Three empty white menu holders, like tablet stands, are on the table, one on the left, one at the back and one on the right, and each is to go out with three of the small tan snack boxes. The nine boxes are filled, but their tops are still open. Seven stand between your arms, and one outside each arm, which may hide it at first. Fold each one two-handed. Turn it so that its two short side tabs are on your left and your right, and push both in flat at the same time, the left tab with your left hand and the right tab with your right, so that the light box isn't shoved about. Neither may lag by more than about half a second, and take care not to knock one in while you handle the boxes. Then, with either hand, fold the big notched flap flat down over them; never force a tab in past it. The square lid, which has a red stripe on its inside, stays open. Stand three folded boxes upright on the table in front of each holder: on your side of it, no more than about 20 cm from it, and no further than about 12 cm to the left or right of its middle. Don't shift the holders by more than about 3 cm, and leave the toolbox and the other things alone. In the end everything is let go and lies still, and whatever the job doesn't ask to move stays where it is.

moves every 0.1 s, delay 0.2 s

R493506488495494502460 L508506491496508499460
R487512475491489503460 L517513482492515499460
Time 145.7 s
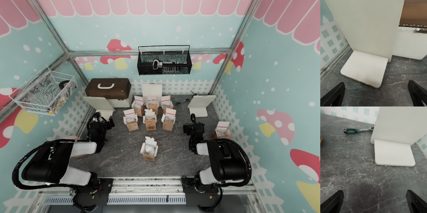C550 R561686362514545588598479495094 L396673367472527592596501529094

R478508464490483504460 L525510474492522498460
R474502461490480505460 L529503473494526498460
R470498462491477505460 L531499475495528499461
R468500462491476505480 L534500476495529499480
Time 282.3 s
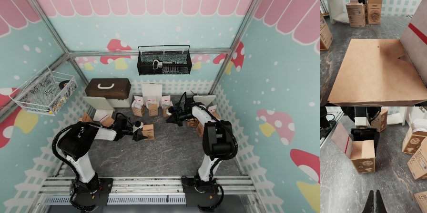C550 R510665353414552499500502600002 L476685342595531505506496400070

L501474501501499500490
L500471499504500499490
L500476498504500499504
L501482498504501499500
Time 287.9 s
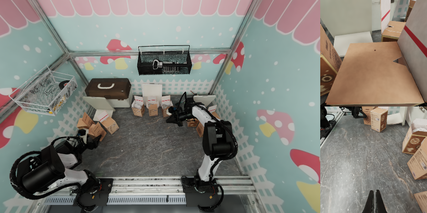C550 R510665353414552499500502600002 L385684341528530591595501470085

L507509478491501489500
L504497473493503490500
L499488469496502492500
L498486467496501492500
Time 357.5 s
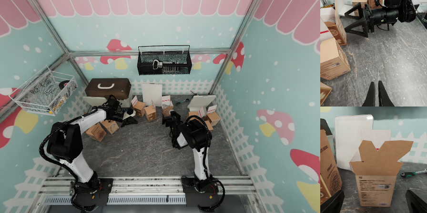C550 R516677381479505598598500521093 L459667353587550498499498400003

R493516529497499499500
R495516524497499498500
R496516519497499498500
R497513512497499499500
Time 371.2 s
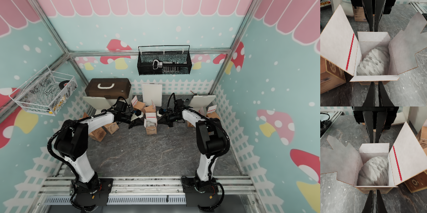C550 R495672355414551497499503600003 L471673354587550498501496400003

R500496498 L500494498
R500496499 L500494498
R495493503503502499500 L506490502503498500500
R489489508505502499500 L512487506505498499500
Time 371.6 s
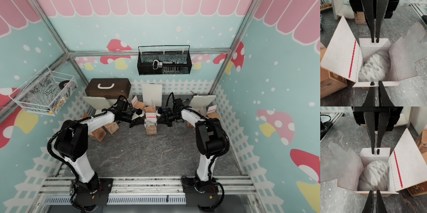C550 R493671355414551496498503600003 L472671354587550499501496400003

R485490508505502499500 L517488506505498499500
R483491507505502499500 L519488507505499499500
R488500504504502499500 L515496505504499499500
R493510502502502498500 L511505502503499499500
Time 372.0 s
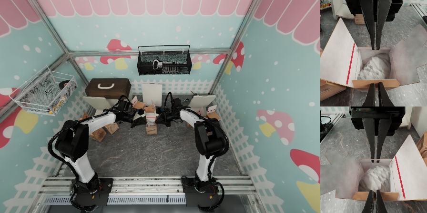C550 R490671355414550496497503600003 L475671354586550499501496400003

R499521499499502497500 L503519498499499501500
R503531496496503496500 L498530494496499502500
R504513498498502496500 L497512496497499502500
R503491500499502497500 L497493497498499502500
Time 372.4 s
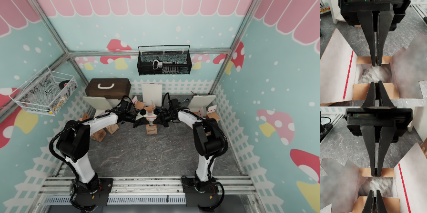C550 R487672354413550495497503600003 L479671354587549499500498400003

R511484501500501497500 L489487497498500502500
R519479502502501498500 L482481497499500501500
R527487495502501499500 L474483498
R535495487500501499500 L468484498
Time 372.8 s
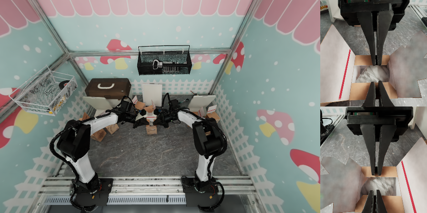C550 R487672353414550494496506600003 L478672353587550497499495400003

R532494476501501499500 L466485498502496498540
R527492466502501500500 L467486496502493498540
R512488461505501500500 L469485497503487498540
R500485462508502500500 L470482501506482499540
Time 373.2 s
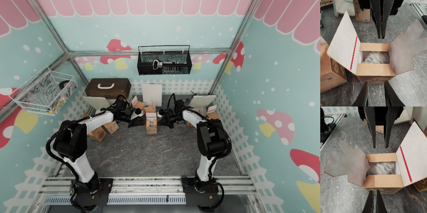C550 R496672350414551494499509600003 L469671354586551500503494400032

R485485472509502499500 L474479503507478499540
R475488481507503499500 L477477504508476500523
R468488501507502499500 L481479503507475500508
R467489516506503499500 L482481502506475499500
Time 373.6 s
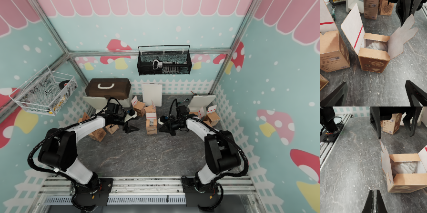C550 R496669336414551495498506600003 L460669351585552513519494402089

R475491532504503499500 L483483501505474499500
R482494543502503499500 L484484500505474499500
R492499549502503499500 L485483501506475499500
R498501549502503499500 L485483501506476499500
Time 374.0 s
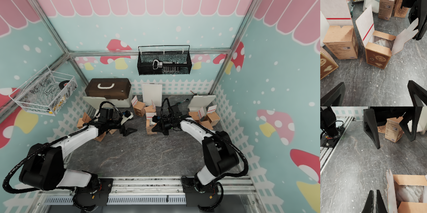C550 R485666338414550494495504600003 L455666348579552532540496408093

R502501539503503499500 L485485504506479499500
R503507531505502500500 L483486503505478499500
R503514525506501501500 L482486501505477499500
R504524516503501500500 L481486496505476499500
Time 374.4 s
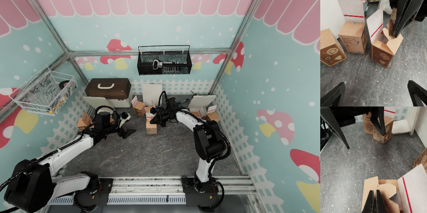C550 R482667352414551496497504600003 L452664346571552547557498418093

R505530509502501499500 L481485494505475498500
R506524502501501499500 L482487496504477499500
R506520498499501498500 L483491497503480499500
R507505497499501497500 L484494499502482499500
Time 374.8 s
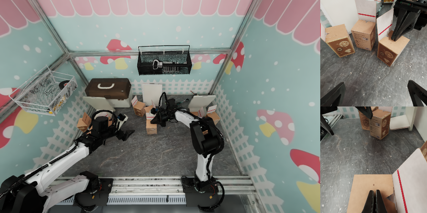C550 R483673356413550495497505600003 L449661342561552561571500429093

R507490497500501496500 L485497498502484499500
R507481497500500496500 L487497499502487499500
R518483491501500498500 L489494499503489499500
R528487487502499500500 L490492499503490499500
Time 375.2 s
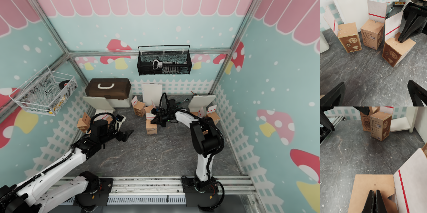C550 R483672355413549494496506600003 L447660341552551568580500439093

R527491488 L492493499503492499500
R526494496505499506517 L493493499503492498500
R521496503508499511517 L494493499503493498500
R518496506508499512510 L495493499503494498500
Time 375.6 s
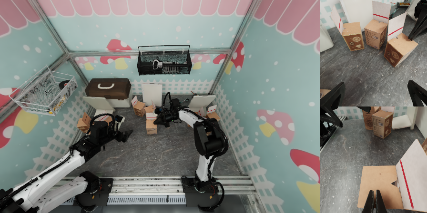C550 R489671353413549493496508600006 L446659340548551571583500444093

R515499506507500511540 L495493499503495498500
R509502504506500509540 L495493499503495499500
R507508501503500507540 L496493499503496499500
R507510502502500505536 L496492499504496498500
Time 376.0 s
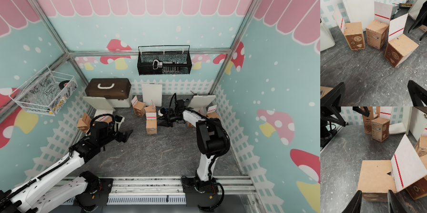C550 R494670354409541495497504600048 L446658339547551572584499446093

R508509503502501505526 L496491500504496498500
R508509502501501504509 L496491500504496498500
R508509501501501504500 L496492500504496498500
R507509502501501503500 L496492501504496498500
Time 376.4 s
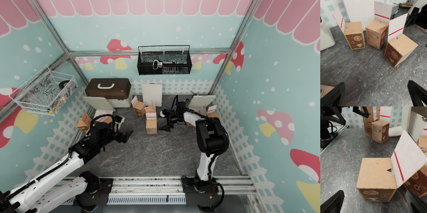C550 R496672354407536495496503600092 L446658338546551572585499447093

R506507501 L496492501504497498500
R504505501 L496493501504497498500
R504503501 L495493502504497498500
R504503500 L496494502503497499500
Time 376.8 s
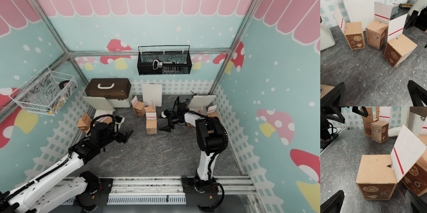C550 R497674354406533496497504600092 L446658338546551573585499447093

R504504500 L498495503503498499500
R504504500 L499496503
R503503500 L500496502
R502502500 L500497501
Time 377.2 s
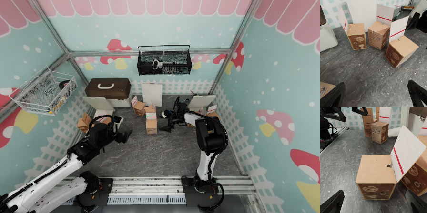C550 R497674354406533496497503600092 L445657338544549575586500449093

L500498500
hold
hold
hold
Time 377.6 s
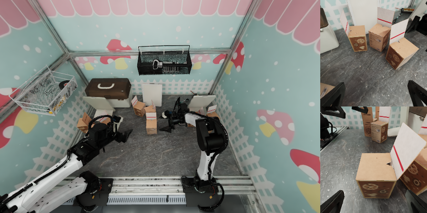C550 R498675354405532497497503600092 L445656339544548576586500449093

hold
R489508505502502500500
R478516510504503499500
R470522508502503499500
R466524507501503498500
R471521505500503498500
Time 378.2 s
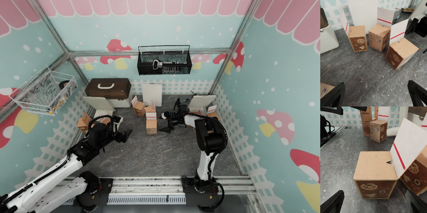C550 R495678354405532498498501600092 L445656338545548576586500449093

R477517505500503498500
R484511506500503499494
R489507505500503499494
R495503505500502499488
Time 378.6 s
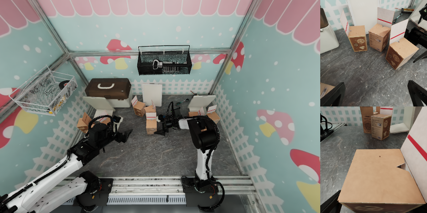C550 R487685353405532497497502600092 L445656338545548576586500449093

R498499505500501500491
R498499504500501500489
R497499504500501499493
R496500503500501499492
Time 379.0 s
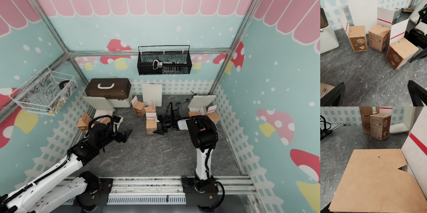C550 R486686354405532497498502600078 L445656338545548576586500449093

R496500503499501499495
R497500503499501499491
R497500503499501499493
R498500503499501499493
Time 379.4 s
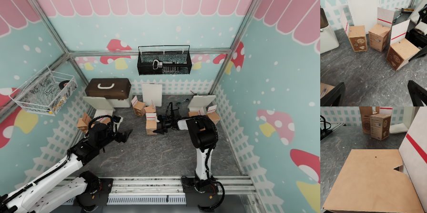C550 R486686354405532497498502600070 L445656338545548576586500449093

R498500504500501499493
R498500503
R499500500499501499490
R500500498498500499490
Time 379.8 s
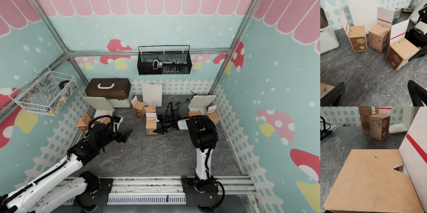C550 R486686354405532497498503600070 L445656338545548576586500449093

R500489500499500499504
R499477503500500500500
R499475501501500500490
R500473499503500501490
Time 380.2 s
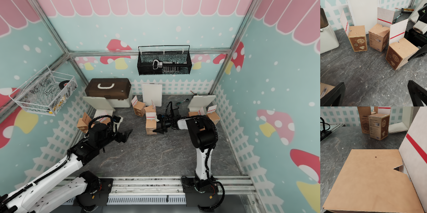C550 R486685355406533497499505600069 L445656338545548576586500449093

R500474498504499502504
R499475499505499502500
R499478499505499503490
R499478500506499503490
